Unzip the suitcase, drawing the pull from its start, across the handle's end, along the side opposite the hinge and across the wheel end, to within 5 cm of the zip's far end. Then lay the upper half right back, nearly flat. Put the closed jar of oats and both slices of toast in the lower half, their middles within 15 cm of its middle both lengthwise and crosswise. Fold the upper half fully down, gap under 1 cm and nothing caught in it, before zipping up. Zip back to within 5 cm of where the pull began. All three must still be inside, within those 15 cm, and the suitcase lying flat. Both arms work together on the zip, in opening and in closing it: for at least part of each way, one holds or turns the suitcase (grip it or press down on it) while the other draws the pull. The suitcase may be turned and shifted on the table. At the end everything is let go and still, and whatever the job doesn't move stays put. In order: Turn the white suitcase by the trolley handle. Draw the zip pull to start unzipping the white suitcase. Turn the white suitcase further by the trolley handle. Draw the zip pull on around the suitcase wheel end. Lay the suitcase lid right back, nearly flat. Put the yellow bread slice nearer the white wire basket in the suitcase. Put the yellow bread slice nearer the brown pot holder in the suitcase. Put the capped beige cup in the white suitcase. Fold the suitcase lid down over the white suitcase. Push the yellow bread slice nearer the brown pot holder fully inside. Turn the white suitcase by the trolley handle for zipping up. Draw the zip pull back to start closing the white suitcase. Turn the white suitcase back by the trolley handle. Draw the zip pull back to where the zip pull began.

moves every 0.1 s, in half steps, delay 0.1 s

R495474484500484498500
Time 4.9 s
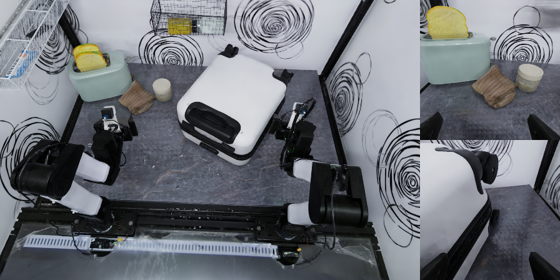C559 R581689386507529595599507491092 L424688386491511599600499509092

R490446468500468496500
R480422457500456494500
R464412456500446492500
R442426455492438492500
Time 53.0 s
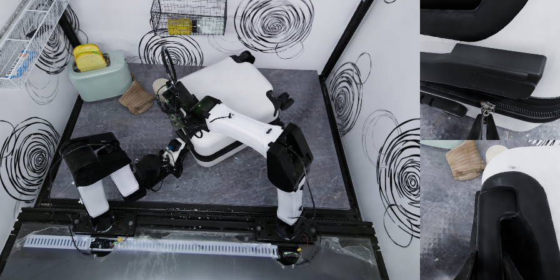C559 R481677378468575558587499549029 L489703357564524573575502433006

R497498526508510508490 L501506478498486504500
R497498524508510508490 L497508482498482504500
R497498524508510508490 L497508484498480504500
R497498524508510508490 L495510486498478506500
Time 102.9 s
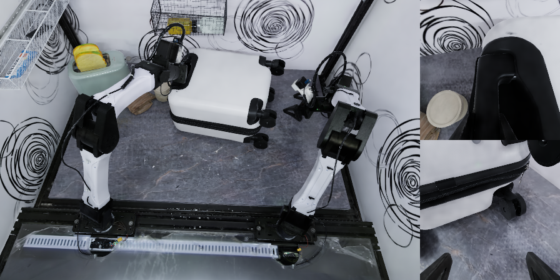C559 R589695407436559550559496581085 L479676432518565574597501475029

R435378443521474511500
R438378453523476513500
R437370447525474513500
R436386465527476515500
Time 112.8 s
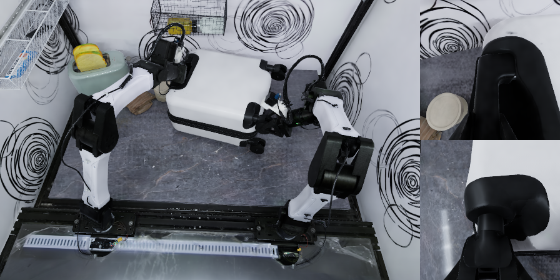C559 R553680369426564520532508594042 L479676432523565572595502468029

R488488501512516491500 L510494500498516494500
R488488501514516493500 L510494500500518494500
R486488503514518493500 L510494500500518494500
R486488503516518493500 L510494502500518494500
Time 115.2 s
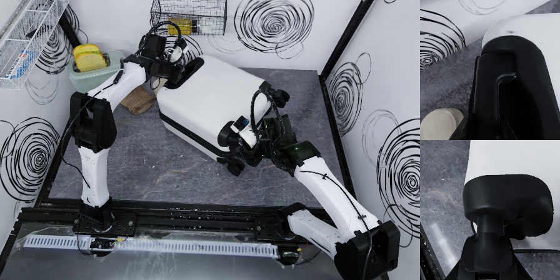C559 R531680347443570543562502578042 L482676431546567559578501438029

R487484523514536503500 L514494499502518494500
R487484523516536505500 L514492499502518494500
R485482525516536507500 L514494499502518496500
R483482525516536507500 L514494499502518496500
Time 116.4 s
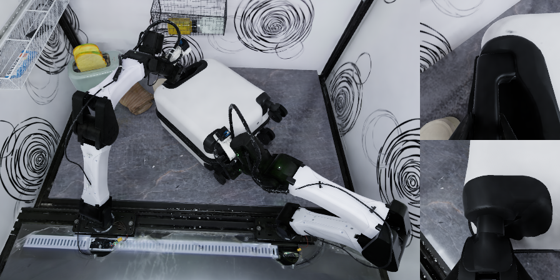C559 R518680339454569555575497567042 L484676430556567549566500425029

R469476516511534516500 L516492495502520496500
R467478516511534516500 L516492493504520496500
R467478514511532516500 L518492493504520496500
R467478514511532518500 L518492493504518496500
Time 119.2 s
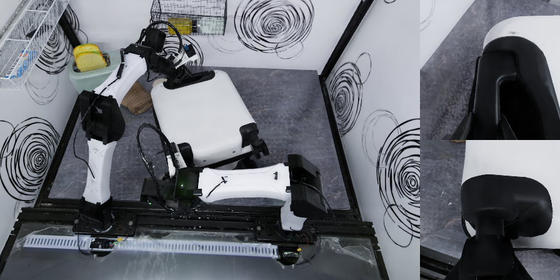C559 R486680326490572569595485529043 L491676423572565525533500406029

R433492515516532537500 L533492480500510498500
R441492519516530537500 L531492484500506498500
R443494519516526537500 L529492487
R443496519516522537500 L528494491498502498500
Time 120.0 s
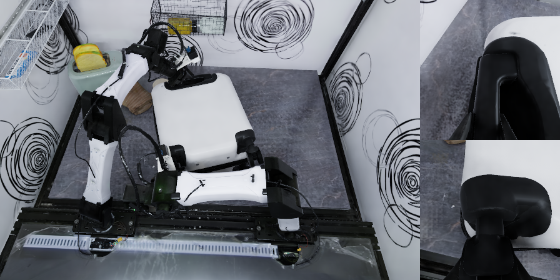C559 R481680325497571571596483521043 L493676421573565521527500404029

R439500519514518539500 L526494495
R443500519514516539500 L526494495
R443500519514516539500 L524494495
R443500519514516539500 L524494497
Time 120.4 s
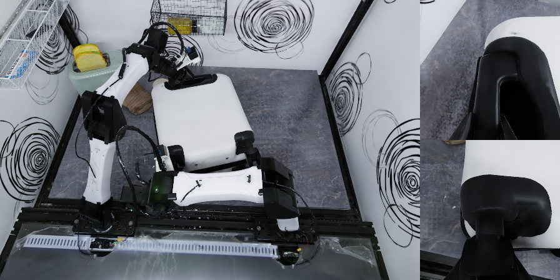C559 R480680325498571571597483520043 L493676421573565520526500403029

R443500519514516539500 L524494495
R447500519514514537500 L524494497
R451500518510512536500 L524494497
R455500518508512534500 L522494497
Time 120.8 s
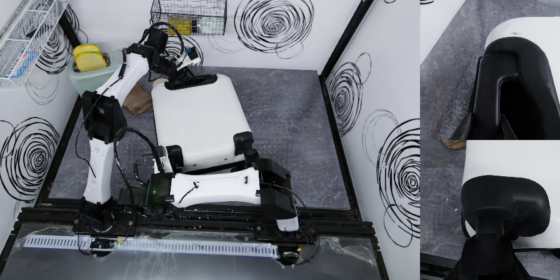C559 R478680325497569573597485518043 L493676421574565519525501403029

R457500516508510532500 L522494497
R459500516507510530500 L522494499
R461500518505510530500 L522494499
R461500516505510530500 L522494499
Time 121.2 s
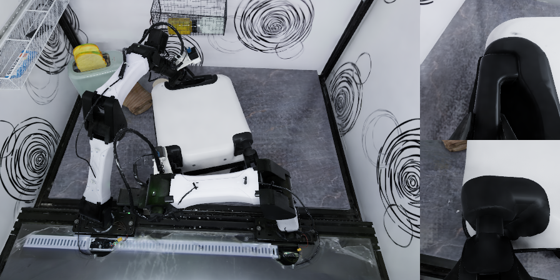C559 R477680325496568573598486517043 L493676421574565519525501403029

R461500516505510530500 L522494499
R461500516505510530500 L522494499
R461500518505510530500 L522494499
R461500516505510530500 L522494499
R461500516505510530500 L522494499
R461500516505510530500 L522494499
R463500516505510530500 L522494499
R463500516505510530500 L522494499
R500500500500500500500 L500500500500500500500
hold
hold
hold
hold
hold
L500500500
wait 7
R500500500
R502500500500500500500
hold
hold
hold
hold
hold
R498494502504500502500 L500498502
R494490504506500506500 L502496502498496500500
R488488505507502512500 L504496504
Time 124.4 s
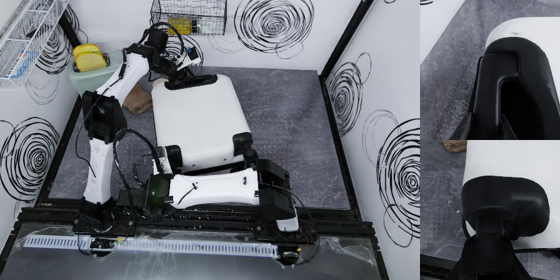C559 R477680325497567574598486517043 L493676421574565519525501403029

R484486505505502516500 L506494506498492500500
R478486505503504522500 L510494506498492500500
R474488507501504526500 L514494503496492500500
R473488511501506528500 L518494503496494498500
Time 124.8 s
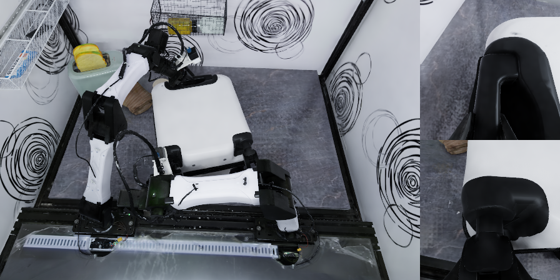C559 R477680325496566575598487517043 L493676421574565519525501403029

R471488513501508528500 L522494503496494498500
R471494515501508524500 L524496505498494498500
R471500515501508520500 L526498507
R473500515501508518500 L526498509498494498500
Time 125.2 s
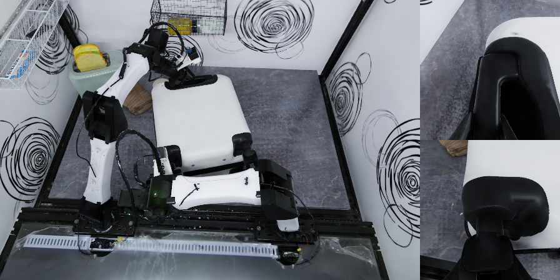C559 R476680325494566575598491516043 L494677421574565519524501403029

R473500515501508518500 L526498509498494498500
R475500515501506516500 L524498507498494498500
R479500515501506514500 L524498507498494498500
R479500515501506514500 L524498507498492498500
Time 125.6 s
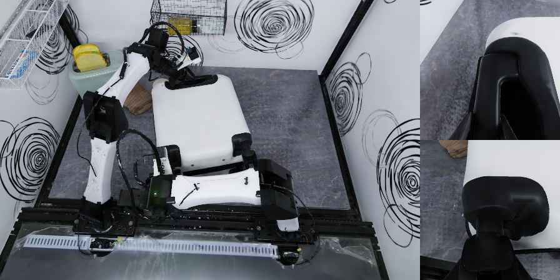C559 R476680325493566575599493515043 L494677421574565518523501403029

R479500515501506514500 L524498507498492498500
R479500515503506512500 L524500507498492498500
R479500515503504512500 L524498507498492498500
R481500513503504512500 L524500507498492498500
R481500513503504512500 L524498507498492498500
R481500513503504512500 L524498507498492498500
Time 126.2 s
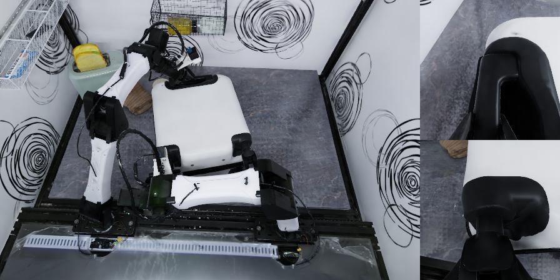C559 R476680325493566575599494515043 L494677421574565518523501403029

R481500513502504510500 L524498507498492498500
R481500513502504510500 L524498507498492498500
R481500513502504510500 L524498507498492498500
R481500513502504510500 L524498507498492498500
R481500513502504510500 L524498507498492498500
R481500515502504510500 L524498507498492498500
R481500513502504510500 L524498507498492498500
R490500506500502506500 L512500503498496500515
R500500500500500500500 L500500500500500500515
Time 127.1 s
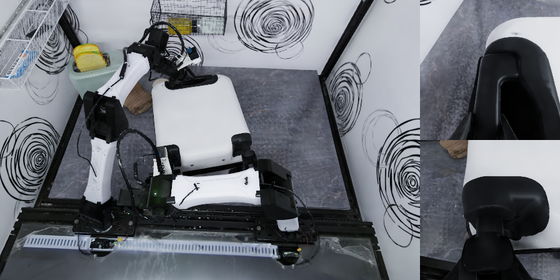C559 R475680325492566575599495515043 L494677421574565518523501403031

L500498500500500500511
L502500494
L500486494496498496500
L498470494496498492500
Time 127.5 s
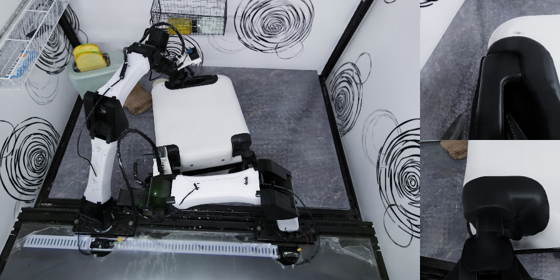C559 R475680325492566575599496514043 L494677422573565520523504403042

L496452492495498488500
L498432490497498484500
L493406488497498478500
L492382490501498472500
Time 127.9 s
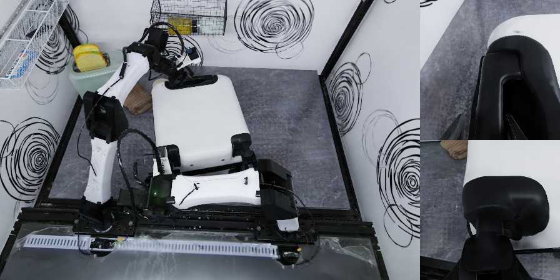C559 R475680325492566575599496514043 L493676421573566519522503403043

L482366495505484472500
L480354499513470469500
L472354507519456475500
L482356509523464479500
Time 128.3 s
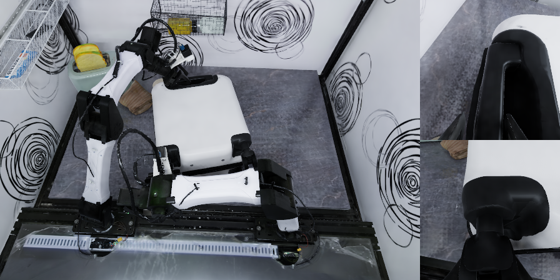C559 R475680325492566575599496514043 L487674420573566520531495405043

L485360525529460483500
L478366539535454484500
L464364544537446486500
L476360539539458486500
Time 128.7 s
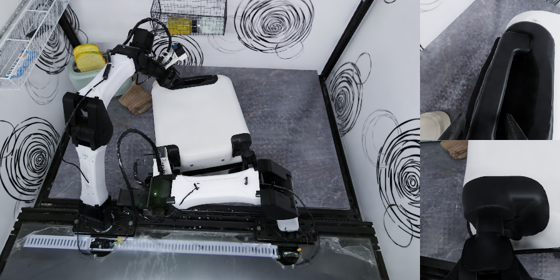C559 R475680325492566575599496514043 L480673418566569531548492413043

L460366550541456488500
L443374559542450490500
L452374552541458488500
L433382559542454492500
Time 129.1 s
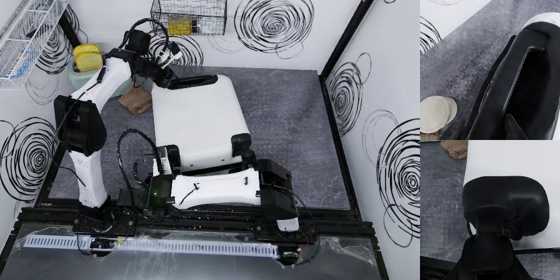C559 R475680325492566575599496514043 L476672418558570541561496421043

L415390564542450494500
L419392562540454492500
R504486502500500504500 L413398562540454496500
R506474504500500508500 L407404561538454496500
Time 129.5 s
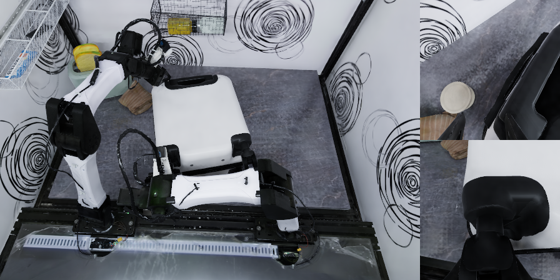C559 R475680325492566575599496514043 L465672422546571553574503432044

R508460506499500514500 L409402556540454496500
R512446505499500520500 L412398552540458494500
R518430507499500526500 L417388556544460494500
R518432509503500522500 L445362559552470490500
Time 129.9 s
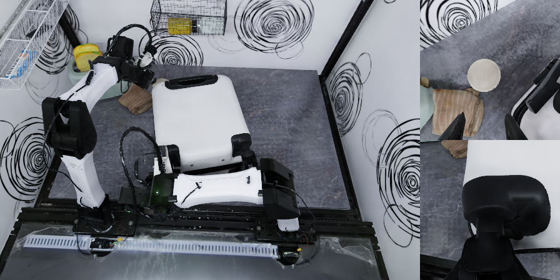C559 R475680325490568573599500514043 L449680425528577557584509447044

R514432509507500518500 L475348557553480485500
R513432511509502516500 L498344552553488483500
R511430512511502514500 L508342550553490481500
R511430512511502516500 L510342550553492481500
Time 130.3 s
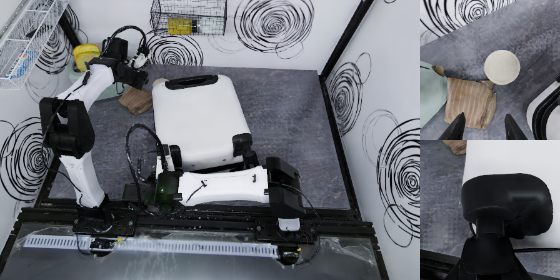C559 R476680325488570570599502515043 L442682426521578559588512453044

R511432512511502514500 L512342549553492479500
R511432512513502513500 L510348548551494482500
R513418513513502521500 L482370551547486488500
R511422514511504523500 L476402545540488492500
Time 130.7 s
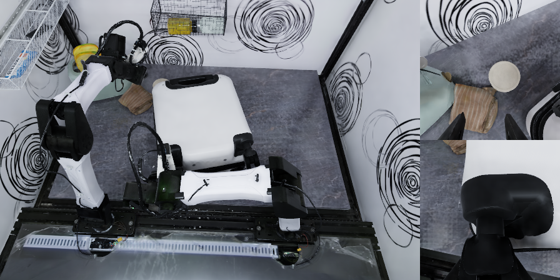C559 R477678325487570570599503516043 L442672428521571567590513458044

R515414517510504532500 L450454544528478499500
R519414517508504536500 L428492545520468503500
R517426515506504534500 L428502543516468505500
R521422519504504534500 L430512539516464505500
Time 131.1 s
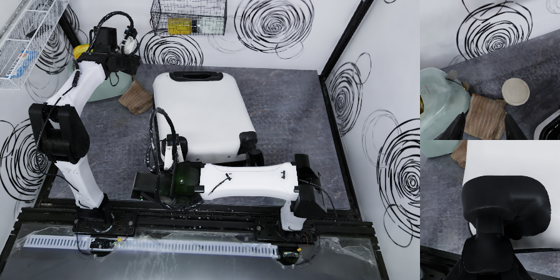C559 R481666326479568571598514515043 L436664432515563576594515468044

R523422521502504532500 L436516537516462505500
R523428519499504530500 L440520535516464503500
R531428521501502522500 L442516535518462503500
R539432520501502516500 L444514535518460503500
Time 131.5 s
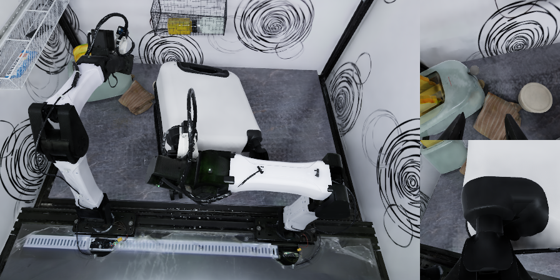C559 R487654328471565571595528514043 L428665434501560580597518485044

R539436518500502510500 L447516533518460503500
R545436518500502506500 L451518532518460503500
R551436518500502506500 L457524530518460503500
R551442518498504506500 L461528530518460503500
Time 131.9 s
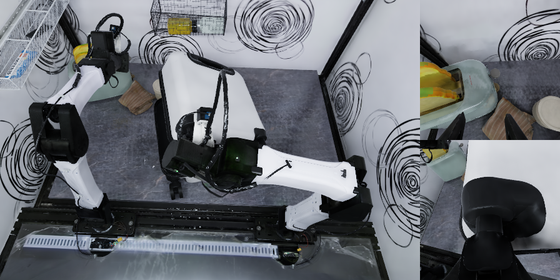C559 R496645331469563571594531514043 L421664436486554583598520504044

R555444517498504506500 L465530528518460503500
R557450517496504504500 L473530525518460503500
R555458513496504504500 L477528523518462503500
R557466513494502504500 L479526521518462503500
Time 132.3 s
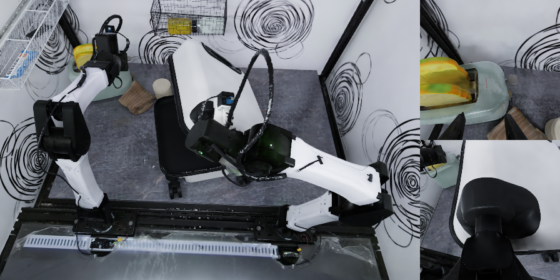C559 R507635335470562572594531513043 L416665438470549582595520523044

R559472511492502504500 L479526517520460503500
R553478510492500504500 L481526517520462503500
R555484509490500504500 L485526515520462505500
R552490508490496502500 L485524515520460505500
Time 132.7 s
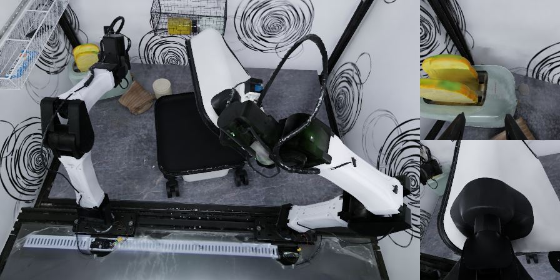C559 R521628338472561574594532510043 L414665439456542579590519540044

R544496506488494503500 L487522513520462505500
R540500508488492503500 L487516513524460507500
R532504508488488503500 L487506513528456507500
R506504508488482505500 L489500513526462507500
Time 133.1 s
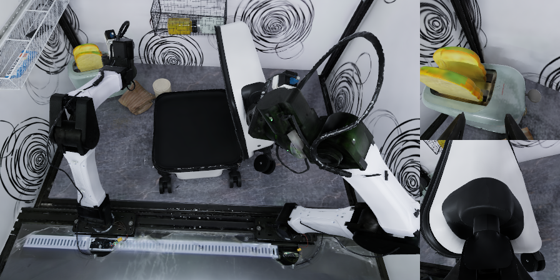C559 R539625340478562575595531502043 L412668439442536573581519555044

R495502514494478506500 L491500512528458509500
R485492525502472510500 L488504509529454511500
R482480539513468511500 L486508511531448513500
R484470547519468511500 L486514507531446515500
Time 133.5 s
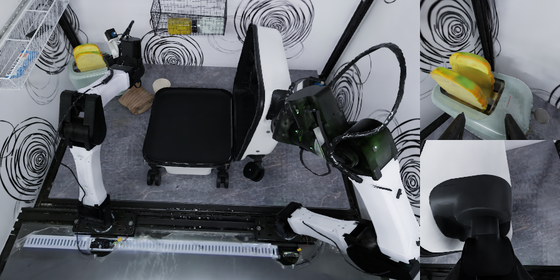C559 R555630337488571569597524492043 L411666441428526564569514571044

R489464555526466505500 L484514505529444517500
R493458560532464498500 L482514501529444517500
R503456566535462488500 L476512509527446517500
R512450574539460482500 L471514515525448519500
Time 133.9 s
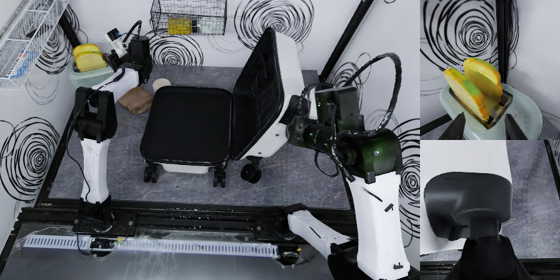C559 R565635336493576564598517490043 L409666443413513548549508587044

R520450577543458474500 L478518509517462513500
R528450579544456466500 L486524499506474510500
R512440580547456472500 L488520491500484504500
R518438585549456472500 L490514494502490502500
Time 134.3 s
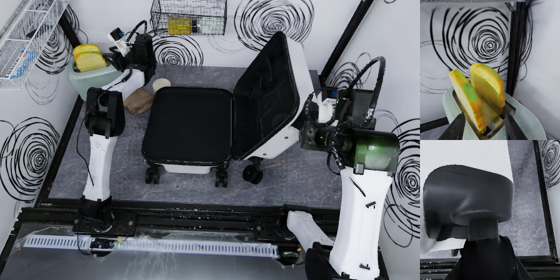C559 R575641336501580560600504494043 L408666445406503535535503594044

R530440591551458472500 L492522498500492502500
R524440591551462476500 L492526500498494502500
R532446593551462478500 L494526500
R541452594551464480500 L496526502
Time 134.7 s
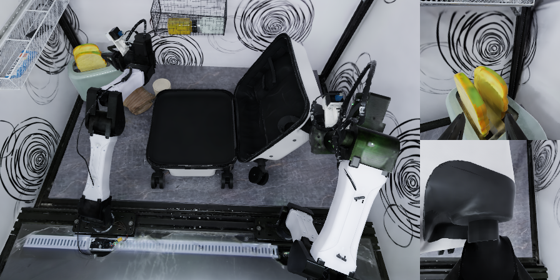C559 R583645337506581559600493499043 L407665444405502532532502595044

R535450594551464484500 L498518502
R541456594549464484500 L500510502
R549462596549464484500 L502504500
R553468598549466486500
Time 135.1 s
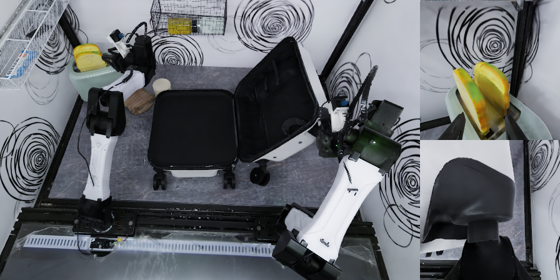C559 R591650337506580559600491502043 L406667445405502531531503595044

R557480595547466486500 L500504500
R559484595549466486500 L500504500
R559482595549466486500 L500504500
R559488595551468488500 L500504500
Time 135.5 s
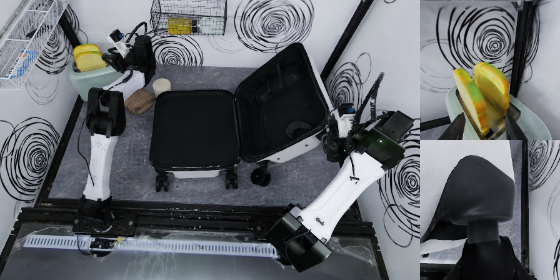C559 R599659338505581559600492504043 L406667445405502531531503595044

R559492593555468485500 L500504500
R556494591557468485500
R554498588559468487500
R554500588561468487500
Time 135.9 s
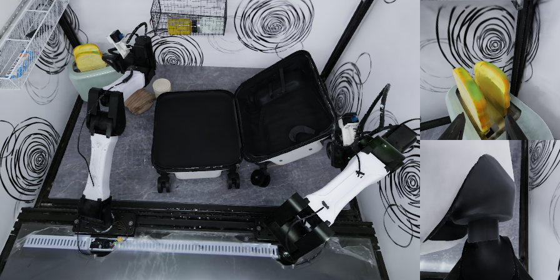C559 R606670340503579561600492505043 L406668445405502531531503595044

R550498586563468485500
R548502584565468483500
R548506580565468479500
R544500576563468479500
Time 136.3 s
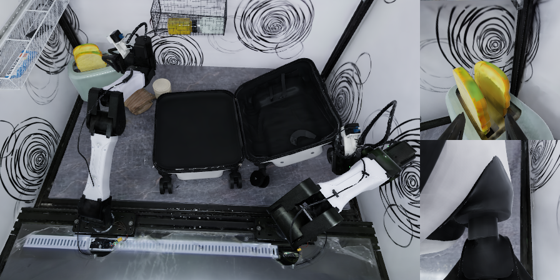C559 R612681341499573568600495506043 L406668445405502531531503595044

R539504572563468475500
R539508568562466467500
R533490564559468467500
R531496561554466461500
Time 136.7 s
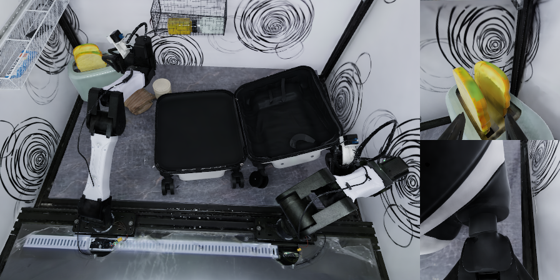C559 R615693343497566575600495508043 L406668445405502531531503595044

R531502557552466453500
R525490555550468460500
R520496551548470464500
R520500549546470462500
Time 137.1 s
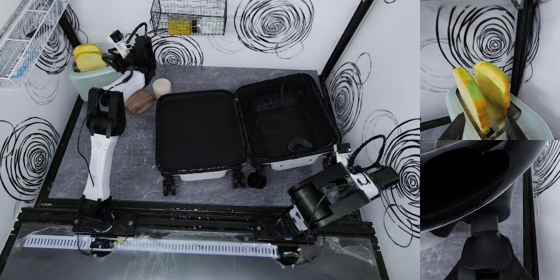C559 R617703344498562578598487512042 L406668445405502531531503595044

R516510545544472466500
R512512541541472470500
R514488543539474468500
R512482541538474466500
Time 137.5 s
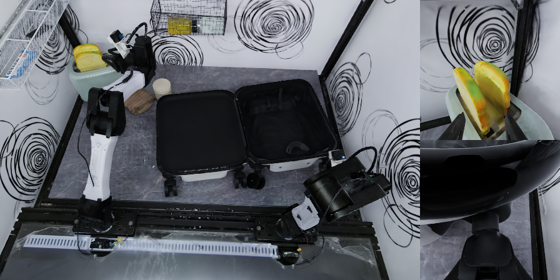C559 R618712344498559581598485514042 L406668445405502531531503595044

R508484538537476468500
R504484536533476472500
R500484534531476478500
R498482534531478480500
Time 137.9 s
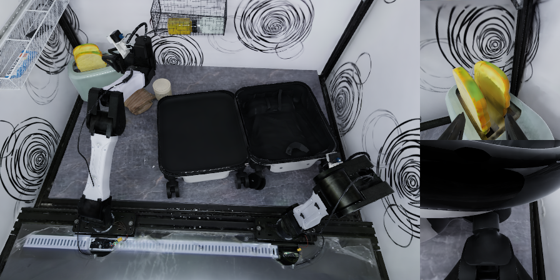C559 R619715345500557582596478516042 L406668445405502531531504595044

R496486532531478482500
R491482530529478485500
R489484529527478487500
R485490527526480491500
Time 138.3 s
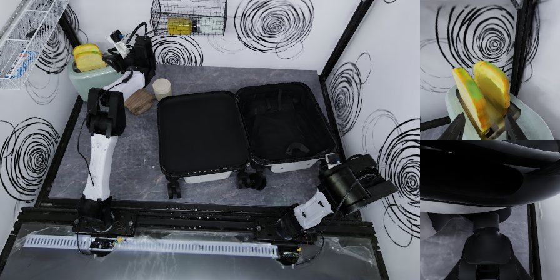C559 R620716345501555584595474516042 L406668445405502531531504595044

R483496525524480491500
R481502523522480493500
R479502521520482495500
R477502519518484497500
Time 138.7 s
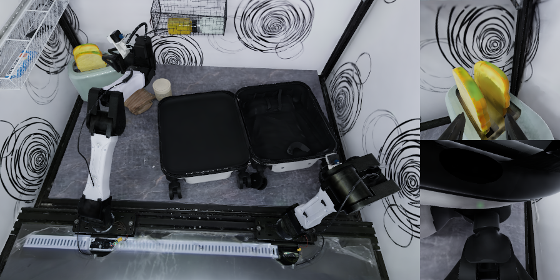C559 R621716346501552586594470517042 L406668445405502531531504595044

R475504517516484499500
R475504517514484501500
R473504517514484503500
R473504515512486503500
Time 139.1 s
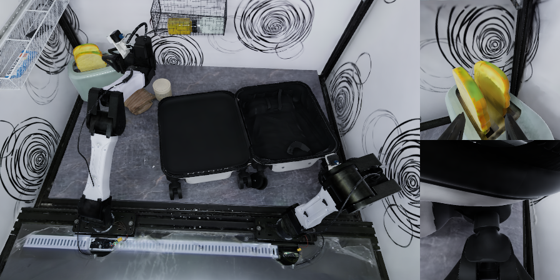C559 R621716346501550587593467518042 L406668445405502531531504595044

R475504513510488504500
R475504511510488506500
R475504511510488506500
R474504509508490506500
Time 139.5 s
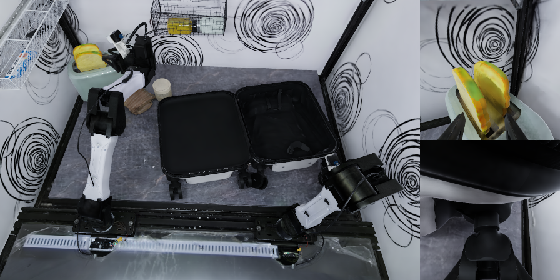C559 R621716347501548588592465518042 L406668445405502531531504595044

R474504507504492508500
R474504503502492508500
R476506503500494510500
R476506503500494510500
